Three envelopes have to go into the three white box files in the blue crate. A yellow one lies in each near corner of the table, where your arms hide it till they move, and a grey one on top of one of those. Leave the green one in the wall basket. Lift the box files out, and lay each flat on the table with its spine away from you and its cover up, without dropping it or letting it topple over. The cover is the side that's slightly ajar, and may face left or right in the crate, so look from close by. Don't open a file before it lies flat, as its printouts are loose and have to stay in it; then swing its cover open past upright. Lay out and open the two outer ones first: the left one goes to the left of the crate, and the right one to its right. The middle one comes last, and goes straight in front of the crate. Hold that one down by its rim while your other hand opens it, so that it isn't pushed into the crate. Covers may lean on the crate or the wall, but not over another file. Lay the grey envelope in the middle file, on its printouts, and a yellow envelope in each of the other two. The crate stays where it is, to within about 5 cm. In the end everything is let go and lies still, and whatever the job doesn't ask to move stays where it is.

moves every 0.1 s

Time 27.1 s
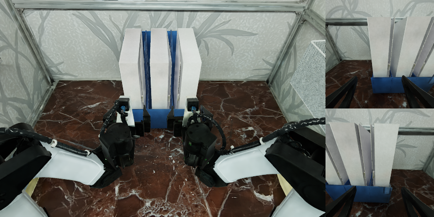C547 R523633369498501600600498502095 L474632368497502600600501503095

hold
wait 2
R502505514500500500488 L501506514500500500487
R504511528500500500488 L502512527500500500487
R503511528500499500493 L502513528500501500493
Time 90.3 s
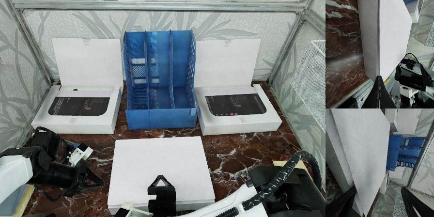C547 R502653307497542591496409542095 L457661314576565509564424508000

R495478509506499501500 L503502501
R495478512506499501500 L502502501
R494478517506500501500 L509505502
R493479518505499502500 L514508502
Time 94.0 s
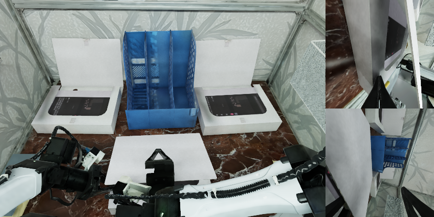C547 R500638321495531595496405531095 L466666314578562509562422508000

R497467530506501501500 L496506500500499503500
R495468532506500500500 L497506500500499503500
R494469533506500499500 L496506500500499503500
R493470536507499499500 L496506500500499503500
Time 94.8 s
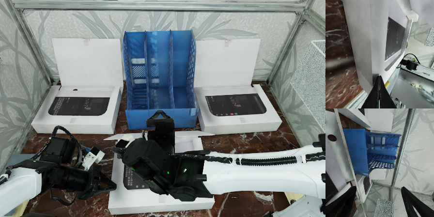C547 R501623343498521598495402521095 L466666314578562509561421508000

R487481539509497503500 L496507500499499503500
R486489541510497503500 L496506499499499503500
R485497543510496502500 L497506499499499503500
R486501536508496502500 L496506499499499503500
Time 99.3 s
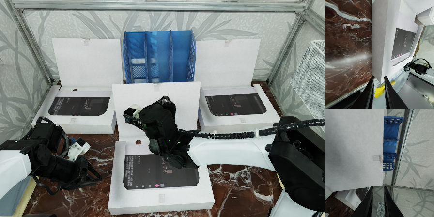C547 R505626369509515598502401515023 L452661316561579509578439511021

R542515469489518502500 L489486498498504507500
R540514471490517501500 L491485501500504507500
R543509472490520504500 L488485503500504509500
R548507473490522506500 L485487502500504511500
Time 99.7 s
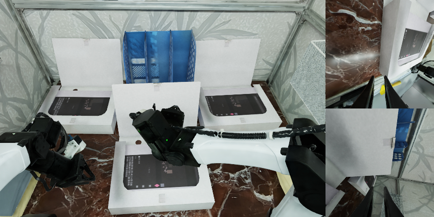C547 R514630363523527593509404526023 L447660317548587507587451511021

R542504477493518504500 L490487502500504507500
R547510477491520503500 L488487502500504509500
R552516477489522502500 L486487502499504512500
R555516477488524503500 L482487504499504515500
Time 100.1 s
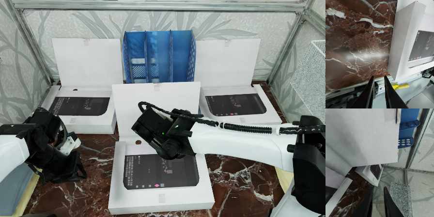C547 R523632358536538585523408531023 L440660318532595505594467510021

R559519476486525504500 L480488505499504516500
R560521474485525504500 L479490504498504517500
R558519473485525504500 L478490503498504518500
R555518472485525505500 L478491504498504518500
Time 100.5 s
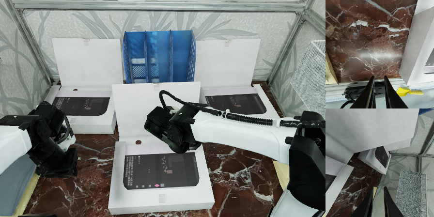C547 R539638354552551569539415535023 L431659320510599503599490508021

R554517471485524505500 L478491504498503517500
R541512474489518502500 L485492503499502511500
R541511472490517502500 L486492503499502511500
R543512468489517502500 L486493503499502511500
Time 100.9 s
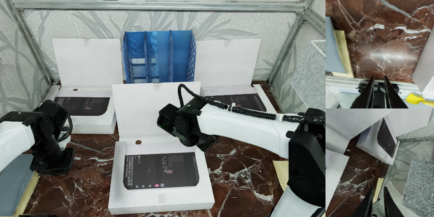C547 R549643350559562552552422534023 L423659321491600501599509507021

R542510469490516501500 L489493504499502509500
R544509467491517502500 L488494505499502509500
R543510465492516503500 L487494506500502510500
R543511464492516502500 L487494507500502510500
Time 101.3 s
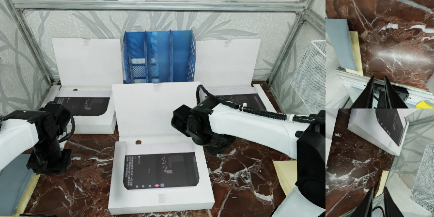C547 R560648344562569537562427530023 L417660321475597498597525505021

R543511462493516502500 L487495508501503510500
R541512461494516502500 L487497508501502510500
R542514459494517503500 L486498508501503510500
R532509468495512502500 L492499505500502506500
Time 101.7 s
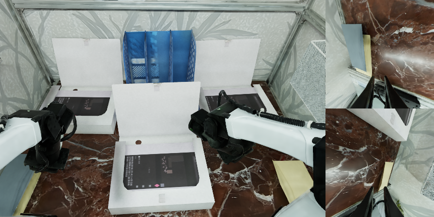C547 R571653336564573523570432522023 L411660324461592499592539504021

R530509468496512502500 L491501504499502506500
R531511466496512502500 L490502504499502507500
R536514461495514502500 L488504504498502509500
R531510466496512501500 L491503503498502506500
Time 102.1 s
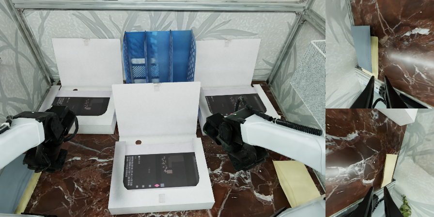C547 R579657329562577514576436513023 L406660325451587498587549503021

R526509470496510501500 L492502503499502505500
R522508472496509500500 L493501503500502504500
R522508472496508500500 L494501502499502503500
R520506474496506499500 L496502502499501502500
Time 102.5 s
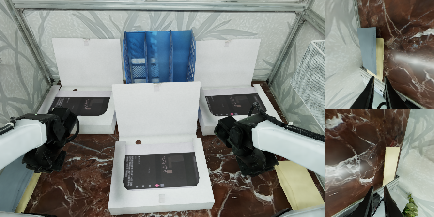C547 R585660325560579508579439505023 L403661325443582499582557501021

R517505476496505499500 L497502502499501501500
R515504478495504499500 L498502501499501500500
R514503478494503499500 L499502501499500499500
R513503479494502498500 L500501500499500499500
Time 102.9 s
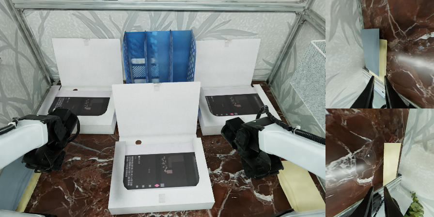C547 R588662322559581505581441500023 L401661326439579500579561500021

R513503478494502498500 L500502500
R513503478494502498500 L500502500499500498500
R512502479494501498500 L501502499
R509500482494500498500 L502502499498500497500
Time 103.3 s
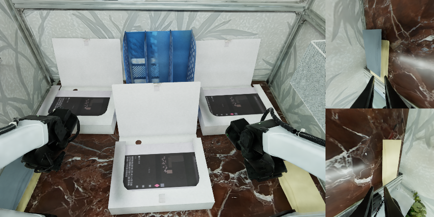C547 R589663321558581504581442498023 L400661327437578500578563501021

R507500483494499497500 L504502499498500496500
R506499483494499497500 L504502499498500496500
R506499483494499497500 L504502499499500496500
R507499483494499497500 L505502499499500495500
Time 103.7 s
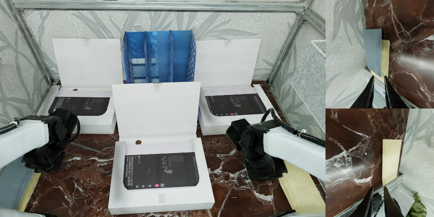C547 R590663320558581503581442498023 L400661326437577499577563500021

R506499484494499497500 L505502499499500495500
R505498488495499497500 L505502499499500496500
R503498493497500498500 L504501499499500497500
R503499496 L503500500
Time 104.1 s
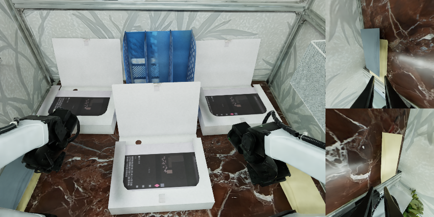C547 R591663317559581500581441501023 L401662326439579499579561500021

R502499499 L502499500
L501498501
hold
hold
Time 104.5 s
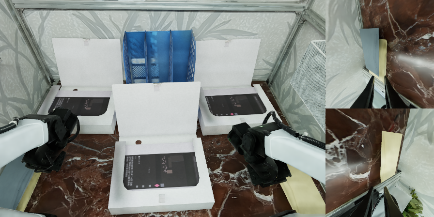C547 R591663316560580499580440502023 L401662326440580499580560500021

hold
hold
hold
R509511503500500498500 L491510497
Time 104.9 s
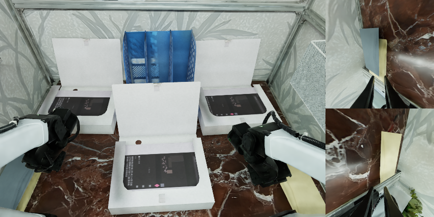C547 R591663316560580500580440502023 L401662326440580498580560499021

R518521505500500497500 L483519494
R519523506500500497500 L482522493
R517523509 L484522497
R513520512503497499500 L486518504504503500500
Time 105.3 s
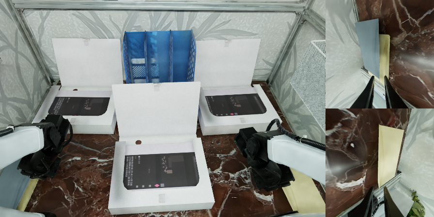C547 R597669315562578497578438501023 L396668323440580495580560499021

R513519511503498499500 L486518505504502500500
R509514510502498500500 L490514505503502500500
R508512510502498500500 L492513506503502500500
R507511509 L493513505503502500500
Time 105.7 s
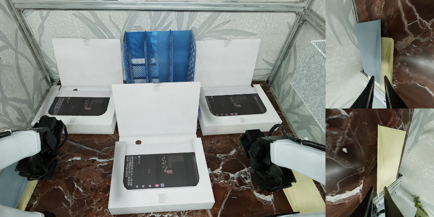C547 R601673317563578498578437501023 L393671324440580497580560499021

R507512506 L493513502
R506511505 L494512501
R506510506 L495512502
R506510505 L495512501
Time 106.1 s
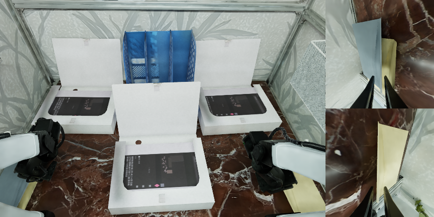C547 R603675317563578499578437502023 L391674324440580498580560499021

R506510505 L495512501
R504508505 L496509501
R502506505 L498507501
R500504505 L499505501
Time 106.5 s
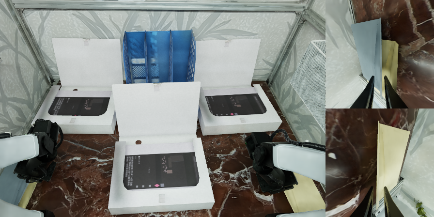C547 R604677317563578499578437502023 L390675324440580498580560499021

R500503503 L500505499
R500503502 L500505498
R500503502 L500505498
R500503502 L500504499
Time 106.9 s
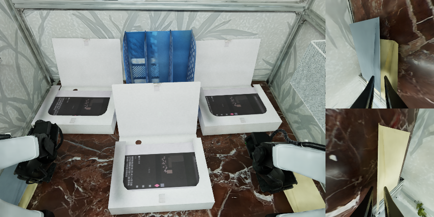C547 R604677318563578500578437502023 L390676324440580498580560499021

R500502501 L500502501
hold
hold
hold
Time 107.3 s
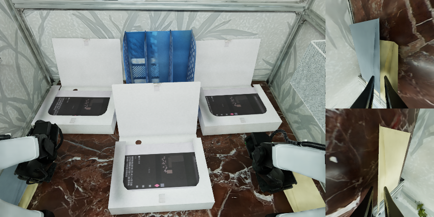C547 R604678318563578500578437502023 L390676324440580499580560500021

hold
hold
R500500500500500500477 L500500499499500500479
R500500499500500500477 L500500499499500500479
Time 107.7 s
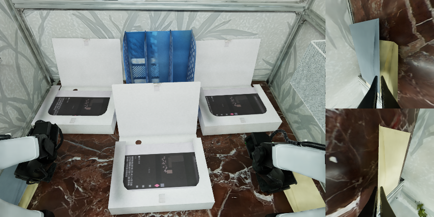C547 R604678318563578500578437502005 L390676324440580499580560499004

R500500500500500500493 L500500499500500500493
hold
hold
hold
R494477500500499500500 L505478500500501502500
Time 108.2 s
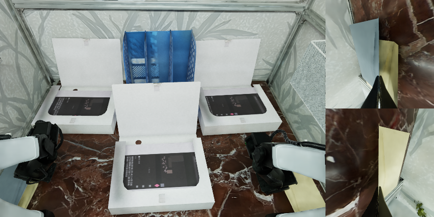C547 R604677318563577499577437502001 L389676324440580499580560499001

R489454500500497498500 L509456500500502504500
R486433501501497497500 L512435500501502506500
R485423499501498495500 L512423501502502508500
R488423492498498493500 L512423494499501509500
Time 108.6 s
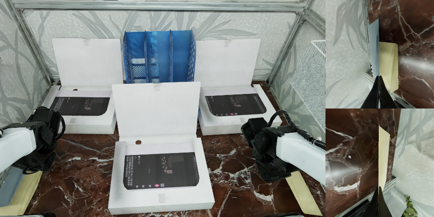C547 R599659322563577507577436503001 L394659328438578506578562498001

R490424487495498491500 L512427487496501510500
R492430498496492491500 L521432486495506510500
R493435510497487490500 L528436486496510511499
R496454520498483491500 L534451486497513510499
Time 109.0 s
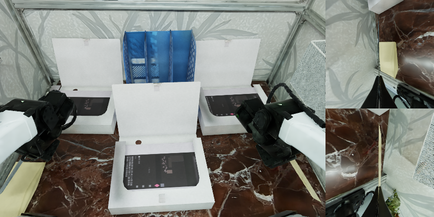C547 R594639326565574514574433510001 L404640328435575513574566488001

R498470526497480491500 L534464487498514509499
R499483525497481493500 L526476487499511508499
R497487533499479494500 L527481491501511507499
R496488542502478495500 L530484496503513506499
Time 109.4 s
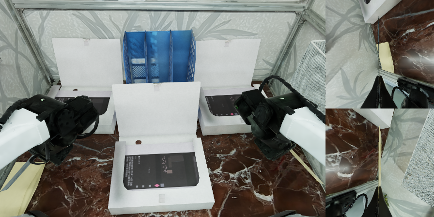C547 R592636332565573523567431527001 L417635326435573522568569474001

R496489540503480496500 L527487499503512505499
R496489543504480497500 L529489500503513505499
R495491545503479497500 L532489501504514504499
R494492541503481498500 L530489502504513504499
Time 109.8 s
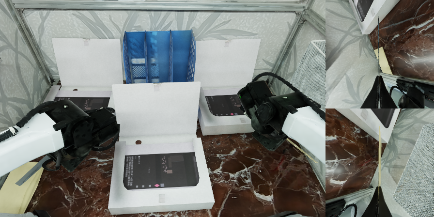C547 R592634342561571535559430539001 L429635325439572534561570462001

R492494543503479499500 L532489503504514503499
R491495545503478500500 L534489503504514503499
R491496542503480500500 L531489503503514503499
R490498543502478501500 L534490504503515503499
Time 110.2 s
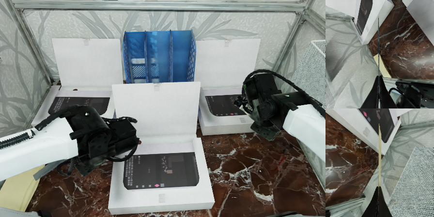C547 R590634352554571545551430550001 L441635325445571544554570453001

R488498545502477501500 L535490504503516502499
R490497542502479501500 L534490505503515502499
R488495545503478501500 L538491506503517501499
R487492548504477502500 L542492507503518501499
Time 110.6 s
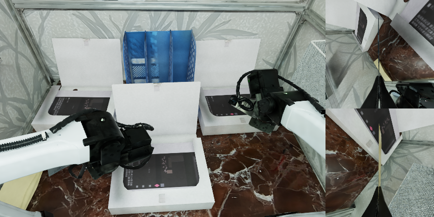C547 R589638362544574551541433562001 L451634325452572551545570445001

R488488547505479502500 L541492507503517501499
R487485550506478503500 L543493507503518500499
R487484551506477503500 L544493507503519500499
R487485548506478503500 L543492507503518500499
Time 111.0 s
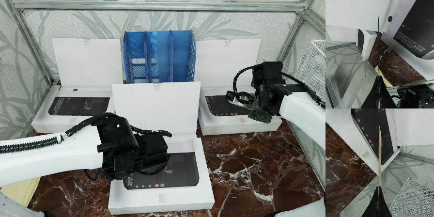C547 R587638373532575557530435569001 L464635326462573558536569437001

R487486548505478502500 L546492507502519500499
R486487548505477502500 L548493507502520499499
R487486546505478502500 L545493506502519499499
R487487546505478503500 L547494505502519499499
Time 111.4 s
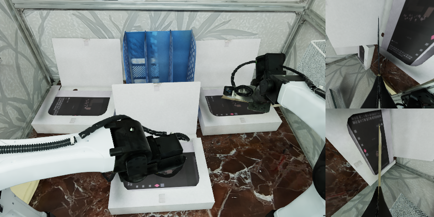C547 R585639384520577561518436575001 L477635327474573562524568431001

R487487545505478503500 L548494505502519499499
R487487543505479503500 L547494504501518499499
R489487532505483502500 L535494503501514498499
R489488527505485502500 L531494502501512498499
